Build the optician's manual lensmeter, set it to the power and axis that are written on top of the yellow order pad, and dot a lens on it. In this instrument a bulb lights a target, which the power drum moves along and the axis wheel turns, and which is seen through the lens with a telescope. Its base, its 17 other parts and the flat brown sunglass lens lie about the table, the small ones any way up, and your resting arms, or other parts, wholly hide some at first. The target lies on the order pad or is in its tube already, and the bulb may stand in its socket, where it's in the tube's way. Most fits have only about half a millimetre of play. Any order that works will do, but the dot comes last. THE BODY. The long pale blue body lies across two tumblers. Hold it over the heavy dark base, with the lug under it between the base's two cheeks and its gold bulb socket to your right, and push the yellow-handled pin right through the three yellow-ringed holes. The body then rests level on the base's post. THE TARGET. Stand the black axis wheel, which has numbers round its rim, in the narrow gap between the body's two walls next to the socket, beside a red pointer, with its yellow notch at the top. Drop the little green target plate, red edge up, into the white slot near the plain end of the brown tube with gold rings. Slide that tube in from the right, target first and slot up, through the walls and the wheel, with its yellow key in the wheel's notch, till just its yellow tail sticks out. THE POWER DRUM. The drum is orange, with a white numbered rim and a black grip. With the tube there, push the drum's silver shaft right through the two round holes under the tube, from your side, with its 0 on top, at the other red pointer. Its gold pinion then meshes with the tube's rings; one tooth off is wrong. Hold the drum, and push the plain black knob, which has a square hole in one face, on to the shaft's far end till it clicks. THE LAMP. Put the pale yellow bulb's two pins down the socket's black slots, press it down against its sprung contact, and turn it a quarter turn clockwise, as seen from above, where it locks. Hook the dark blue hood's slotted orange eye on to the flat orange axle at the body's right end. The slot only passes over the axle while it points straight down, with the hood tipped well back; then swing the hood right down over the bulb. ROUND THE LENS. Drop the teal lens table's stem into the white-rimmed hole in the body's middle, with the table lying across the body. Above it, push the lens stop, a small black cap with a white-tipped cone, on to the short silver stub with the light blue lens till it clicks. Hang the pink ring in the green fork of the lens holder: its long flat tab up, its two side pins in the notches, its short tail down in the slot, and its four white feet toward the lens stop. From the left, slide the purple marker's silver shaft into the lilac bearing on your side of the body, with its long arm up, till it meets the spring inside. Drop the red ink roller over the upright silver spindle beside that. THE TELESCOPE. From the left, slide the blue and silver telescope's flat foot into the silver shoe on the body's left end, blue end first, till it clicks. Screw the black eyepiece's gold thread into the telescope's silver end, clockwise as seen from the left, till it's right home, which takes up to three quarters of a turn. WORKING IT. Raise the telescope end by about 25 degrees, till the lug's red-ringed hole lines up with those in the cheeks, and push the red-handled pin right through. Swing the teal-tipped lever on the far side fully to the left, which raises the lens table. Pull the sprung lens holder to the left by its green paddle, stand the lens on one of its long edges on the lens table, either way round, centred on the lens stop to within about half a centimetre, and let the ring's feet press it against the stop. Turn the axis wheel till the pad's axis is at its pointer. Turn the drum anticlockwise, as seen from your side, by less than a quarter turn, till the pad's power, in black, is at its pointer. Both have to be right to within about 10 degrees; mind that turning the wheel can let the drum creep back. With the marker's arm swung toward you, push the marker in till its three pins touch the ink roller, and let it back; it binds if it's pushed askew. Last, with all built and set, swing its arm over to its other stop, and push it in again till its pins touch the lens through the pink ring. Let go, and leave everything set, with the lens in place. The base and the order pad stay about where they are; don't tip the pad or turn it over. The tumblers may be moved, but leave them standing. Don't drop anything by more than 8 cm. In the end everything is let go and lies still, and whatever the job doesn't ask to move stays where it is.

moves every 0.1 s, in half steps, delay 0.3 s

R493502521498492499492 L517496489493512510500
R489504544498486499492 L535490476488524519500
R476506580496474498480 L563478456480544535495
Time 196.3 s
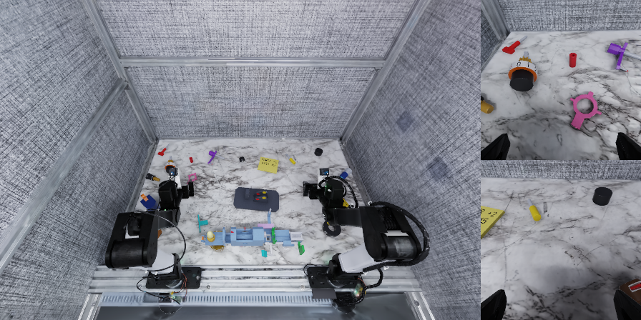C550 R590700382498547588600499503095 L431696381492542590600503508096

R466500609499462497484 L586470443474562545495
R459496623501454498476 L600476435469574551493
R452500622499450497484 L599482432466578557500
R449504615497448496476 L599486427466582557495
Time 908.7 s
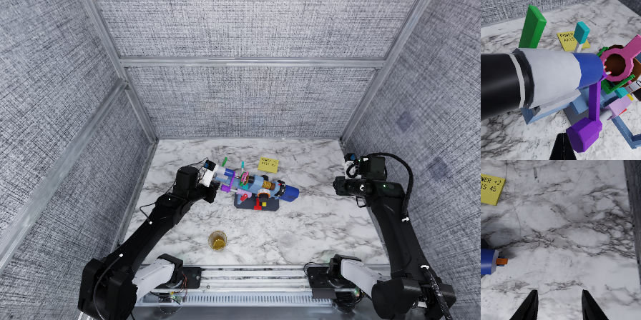C550 R598665357501580560600500498038 L480672361552558563582486445000

L499510488
L499508493
L502504496
L501504498
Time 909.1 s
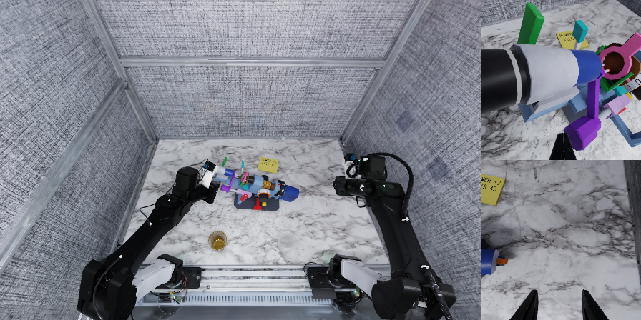C550 R598665357501580560600500498038 L480673361552558563582486444000

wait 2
L508506497
L518508496
L522510498
L524510501
L522512505
L525516504
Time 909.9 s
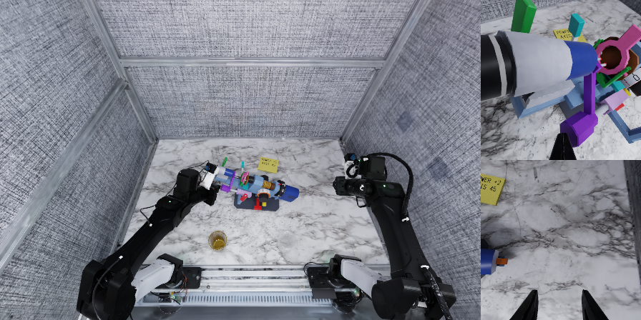C550 R598665357501580560600500498038 L482674359553558561581486443000

L526520502
L524520501494498499500
L521518499
L519516499
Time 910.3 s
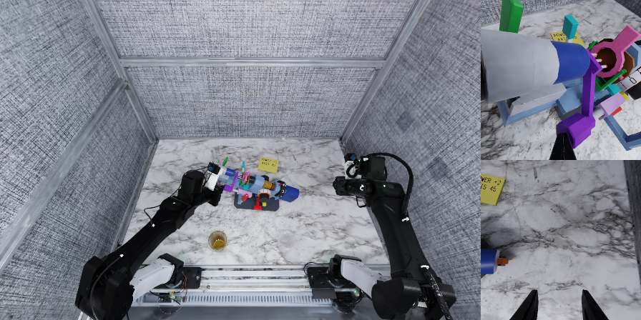C550 R598665357501580560600500498038 L485675359553557563581487443000

L522516498
L519516499
L516514499
L515514501
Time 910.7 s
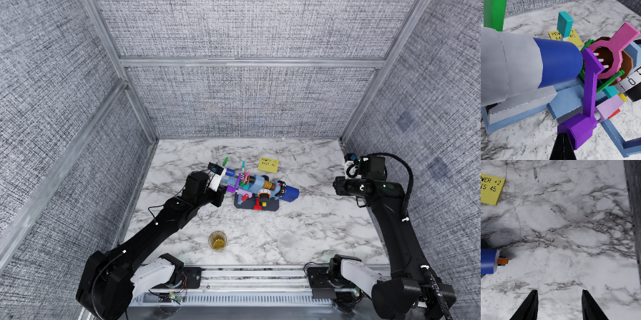C550 R598665357501580560600500498038 L487676359553557563581487444000

L513512500
L511512501
L507510499
L507510499
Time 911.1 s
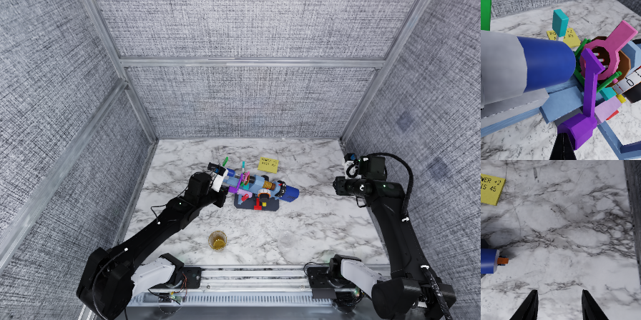C550 R598665357501580560600500498038 L489677359553557563581487444000

L507510499
L507510499
L507510499
L506510497
L507508495
